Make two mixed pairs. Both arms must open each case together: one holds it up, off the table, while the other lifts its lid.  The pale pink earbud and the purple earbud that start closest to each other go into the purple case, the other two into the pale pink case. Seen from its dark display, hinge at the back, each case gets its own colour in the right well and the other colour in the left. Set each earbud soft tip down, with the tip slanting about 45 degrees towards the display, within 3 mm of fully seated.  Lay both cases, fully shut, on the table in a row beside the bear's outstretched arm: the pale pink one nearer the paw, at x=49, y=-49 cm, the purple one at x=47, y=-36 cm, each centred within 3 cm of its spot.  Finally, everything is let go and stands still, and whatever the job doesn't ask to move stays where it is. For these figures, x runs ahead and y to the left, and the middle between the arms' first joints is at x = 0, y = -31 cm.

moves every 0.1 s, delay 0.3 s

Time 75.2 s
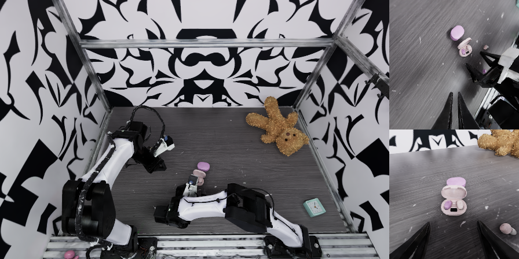C552 R498712337526549583596498471079 L465688347548587506560472425011

R500495502 L461489499503470517495
R500495502 L461489499504470516495
R500496501 L467491500504477513500
R500497501 L469492500504479512500
R500498500 L470492501505480511500
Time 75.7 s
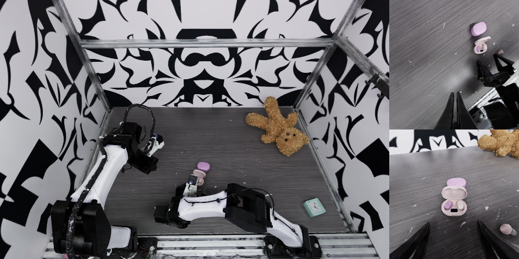C552 R498712337526548584596499471079 L457685345534593515581480445007

R500498500 L471492501505481511500
R500498500 L474491501506484510500
L476494502506486510496
L476497502506486509500
L476499504506486509500
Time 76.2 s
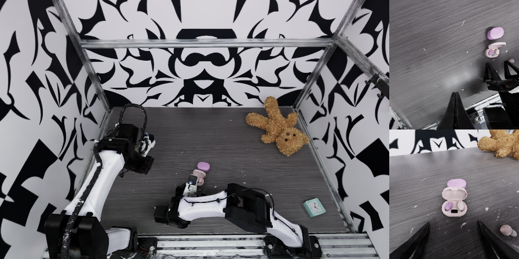C552 R497712338526547584596499471079 L450683345521595523593488466003

L476498506508486509500
L478496508508488509500
L481494508508491508507
L483492509508493507500
L484492508507494507500
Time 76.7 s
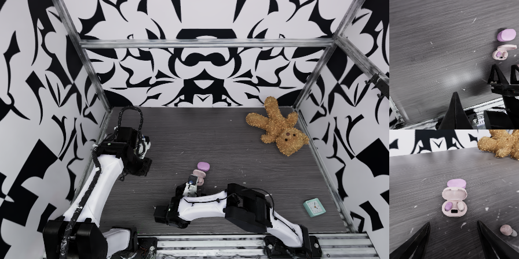C552 R497712338526547584596499471079 L447685343515596524597491476000

L485492508507495507500
L485492507507495507500
L485491507507496507500
L486491507507496506500
L486491507507496506500
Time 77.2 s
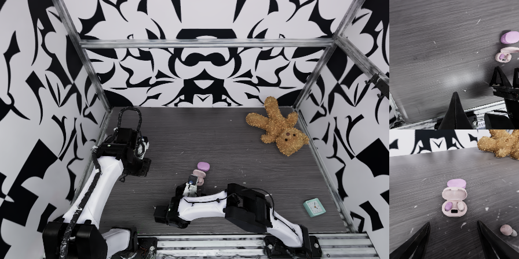C552 R497712338526547584596499471079 L446685343513596526598493480000

L486492507507496506500
L486492507507496506500
L486492507506496506500
L486491507506496506500
L486491507506496506500
L487491507506496506500
L487491507506496506500
L487491507506496506500
L487491507506496506500
L487491507506496506500
L488492507506497506500
L490493506505498505500
L494495505503499503500
L496497504502499502500
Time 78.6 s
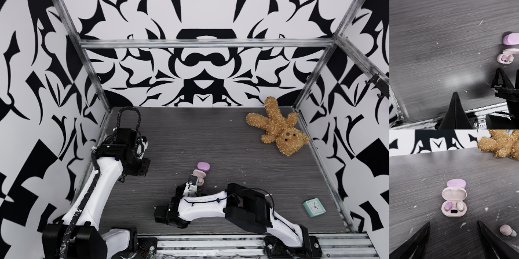C552 R498712338526547584596499471079 L445685344510595528598495482000

L497497503
L497497503
L498497503
L510497510502507498500
L521498516501514494500
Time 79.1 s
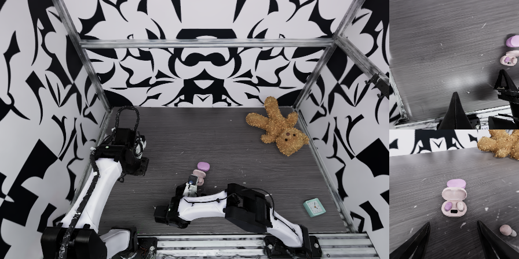C552 R498711338526547584596499471079 L443684344507595531599498483000

L531498522501520491500
L539498526502524488500
L544497525504526487500
L545496525505527486500
L545496525506528485500
L546495525507528484500
L546495524509527484500
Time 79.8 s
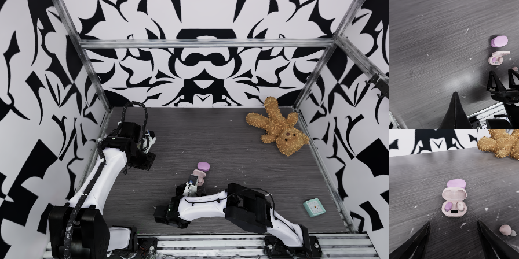C552 R498711338526547584596499471079 L452685351522594527593488465000

L548494523510527483500
L548493524511527483500
L548493525512526482500
L547492524513526482500
L547492523514525481500
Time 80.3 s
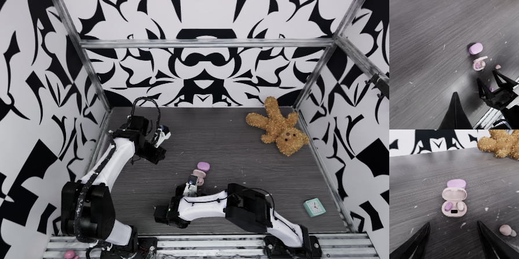C552 R498711338526547584596499471079 L466686359544587522576476440000

R505498505498501500495 L548491523516525481500
R509497511497502501495 L548491523517524481500
R514496515496503501494 L548490523518523480500
R517498518494504501494 L548489523518522480500
R516504518493503501494 L548488523519522479500
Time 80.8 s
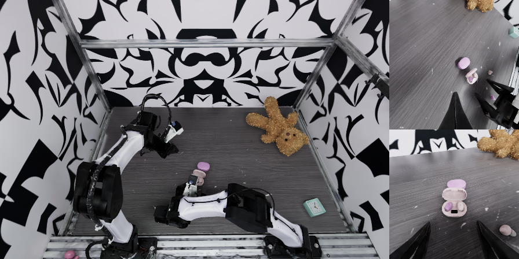C552 R498711338526547584596499471078 L479687367562576518556473422000

R513508515493502501494 L547488523520521479500
R508510509494500500494 L535488516516516483500
R504512507495500500494 L532487514515515484500
R503514506496499500494 L530486513515513485500
R503514507497500501494 L531488513515513485500
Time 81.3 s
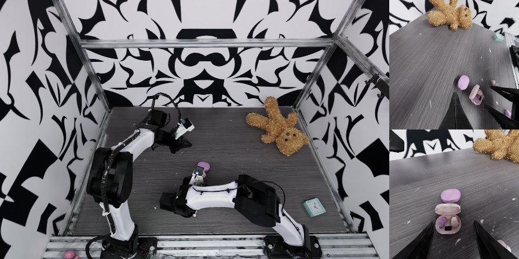C552 R503707344529550582594500467067 L494687376579560514533478408000

R504513506497500501494 L526492508512512488500
R501510504497500501494 L522494506510510489500
R500508502497500501494 L519495505509509490500
R500507501497500501494 L518497504509508491500
R500507500497500501494 L517500502507508492500
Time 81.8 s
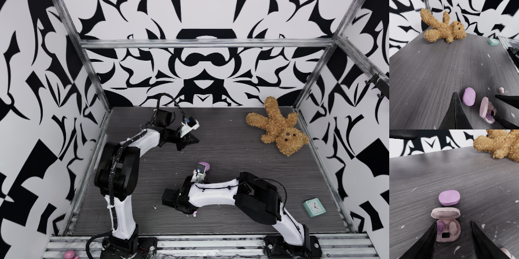C552 R505709347529551581594499467056 L503687381587547513521488403000

R500507500497500501494 L516502501506507493500
R500507500497500501494 L515503500504507493500
R500507501497500501494 L514504500504507493500
R500507501497500501494 L512503498503506494500
R501506501498500501494 L510502496502506495500
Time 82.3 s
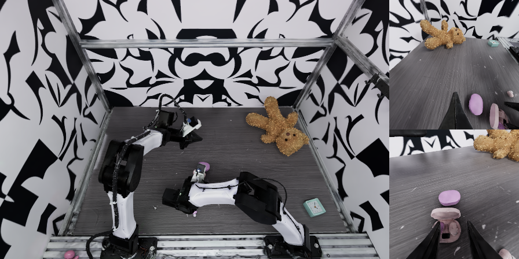C552 R505709347529551581594499467045 L506687384591540513516495401000

R501506500498500500494 L509500495501505496500
R501505500498500500494 L508501494500505496500
R501505500498500500494 L508502494500505497500
R501505500498500500494 L507503493499505497500
R501505500498500500494 L507503493499505497500
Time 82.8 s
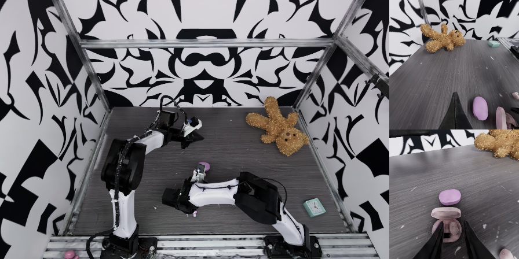C552 R505710347528552581595499467034 L508687385592537513514498401000

R501505500499500500494 L507503493499505497500
R501505501499500500494 L507503493499505497500
R501505501499500500494 L507503493499505497500
R501504500499500500494 L507503493499505497500
R502504500499500500494 L506503495500504498500
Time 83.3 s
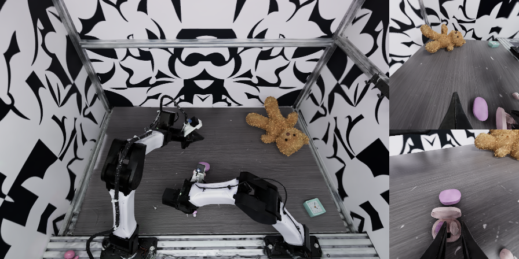C552 R505710347528552580595499467024 L508687386592537513514499401000

R502504500499501500494 L504501497500503499500
R502504500499501500494 L502500499
R501503501499500500495
R501503501499500500495
R501503501499500500495
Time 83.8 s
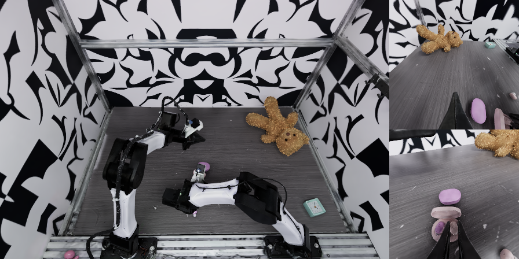C552 R505710347528552580595499468013 L509688384593535509511496401000

R501503501499501500495
R501503500
R501503500 L500498501
R501503500 L500498500
R501503501
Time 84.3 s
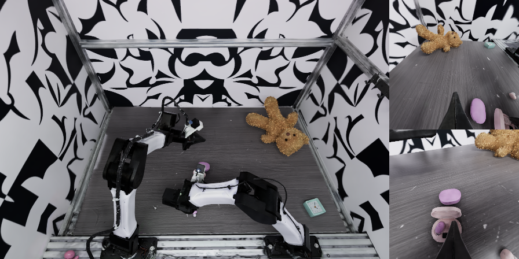C552 R505710347528552580595499468000 L509688384593535508510496401000

R501503501
R501503501
R501503500
R501503500
R500505500
R501508500
R500511500
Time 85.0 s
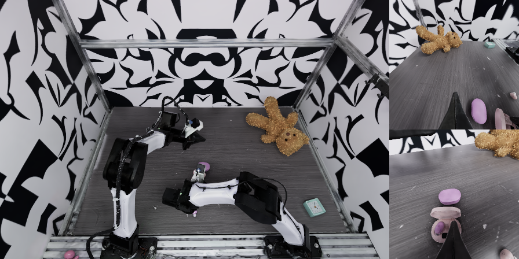C552 R505710347528553580595499468000 L510688384593535508510497401000

R500513501
R500513501
R501513500
R500514500
R499515501
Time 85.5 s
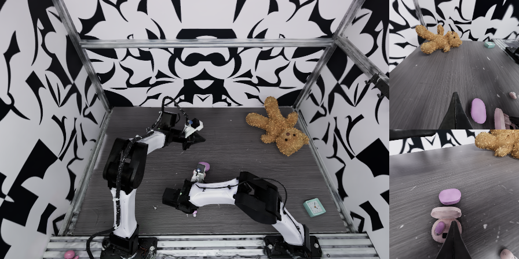C552 R504710347528553580595499468000 L509688384593535508510497401000

R497516501
R496516502
R496516502
R497516501
R499516501
R499516501
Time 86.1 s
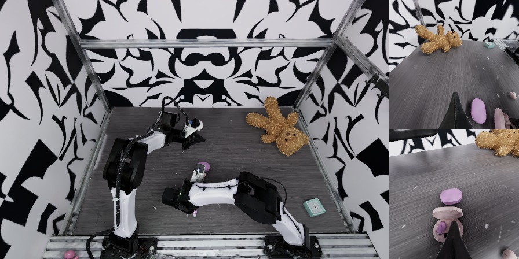C552 R504710347527553580595500468000 L509688384593535508510497401000

R499516501
R499516501
R497509501499500501500
R496499502500500503500
R494486502501500506500
R493478502502500507500
R494479502502500507500
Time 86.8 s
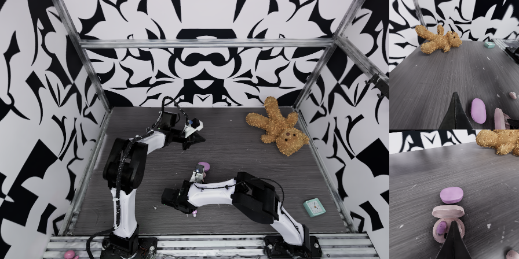C552 R503712348528553580595500467000 L509688384593535508510497401000

R494479502502500506500
R494481502502500506500
R495484502502500505500
R492487494502500503500
R489491486503500501500
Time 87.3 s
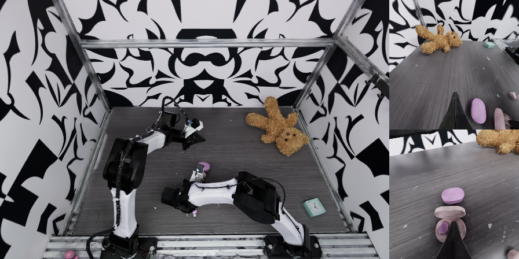C552 R503711348527553580594502467000 L509688384593535508510497401000

R488494481504500499500
R491502477503500496500
R497508479503500493500
R502506487503500493500
R503501491504500494500
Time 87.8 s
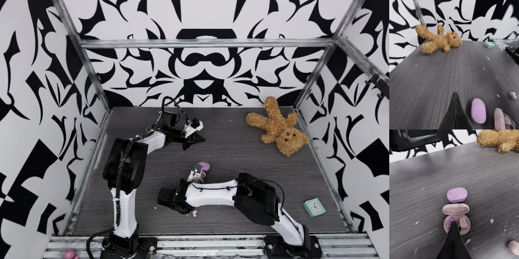C552 R499708345525553581594506467000 L509688384593535508510497401000

R501499492504500495500
R498499491504499495500
R498501490505499495500
R499501490505499494500
R500500491505499494500
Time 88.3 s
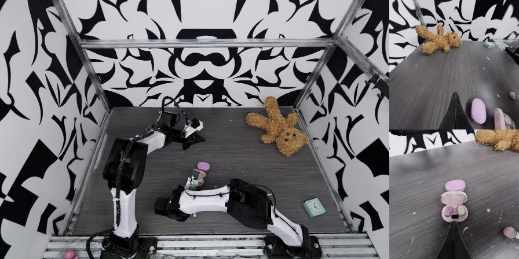C552 R498711340528553580594503465000 L509688384593535508510497401000

R501498494504498494500
R502497496504498495500
R502496498504498496500
R501496499504498496500
R501497499504498496500
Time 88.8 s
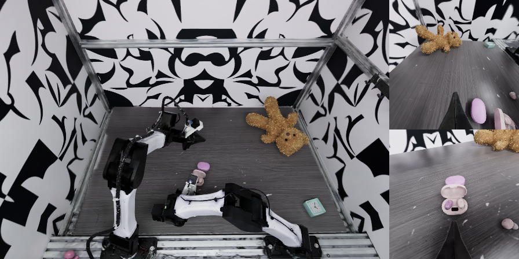C552 R497712337529551581594501465000 L509688384593535508510497401000

R501497499504498496500
R501496499504498496500
R501497499504498496500
R501497499504498496500
R500497499504498496500
R500497499504497496500
R500497499504497496500
R501497499504497496500
R501497499503497496500
R501497499503497496500
R501498498503498496500
R501498498503498496500
R501497499503497496500
R501497499503497496500
R501498499503498496500
R501497499503498496500
R501497499503498496500
R501498498503497496500
R501497499503497496500
R501497499503497496500
R501498498503498496500
R501498499503498496500
R501497499503498496500
R501497499503497496500
R501497499503497496500
R501498499503497496500
R501498498503498496500
R501497499503498496500
R501497499503497496500
R501497499503497496500
R507496506502497496500
R514494513500497497500
R519491518499497498500
R517483522499498501500
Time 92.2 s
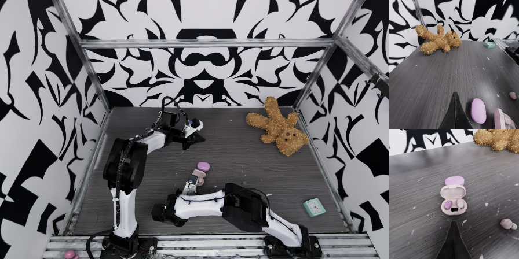C552 R497712337530551581593502465000 L509688384593535508510497401000

R509479520499498504500
R504484515499498504500
R503492510499497502500
R504497508499497501500
R504499507
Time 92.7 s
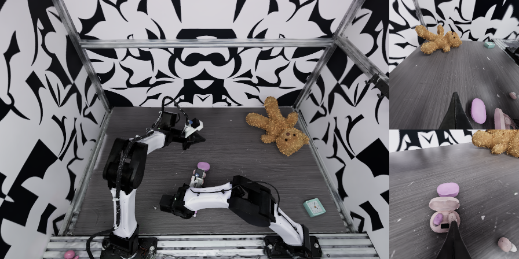C552 R504712344531552580594498465000 L509688384593535508510497401000

R501497506
R501498505
R501500503
R501503501
R501503501
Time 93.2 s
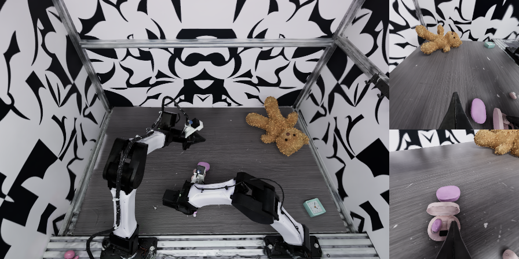C552 R505713347529553580594498467000 L510688384593535508510497401000

R502502500
R503502500
R503502499
R503502499
R503502499
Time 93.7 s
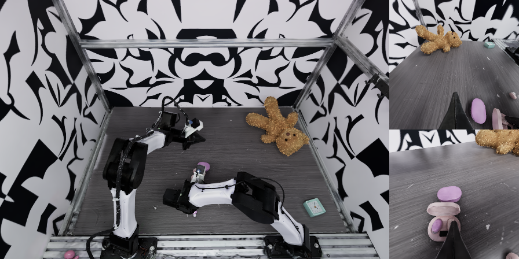C552 R505713348528553580595499467000 L510688384593535508510497401000

R503502499
R503502499
R503502499
R502502499
R502501499
R502501499
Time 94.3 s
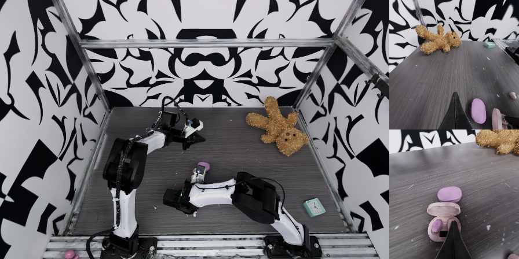C552 R505713348528552581595500468000 L510688384593535508510497401000

R502501499
R502501499
R502501499
R502502499
R502501499
R502501499
R502501499
R502501499
R501501499
R501501499
R501501499
R501501499
R501501499
R500501499
R499502499
R498502499
R496502500
R496502500
R496502500
R496502500
R497502500
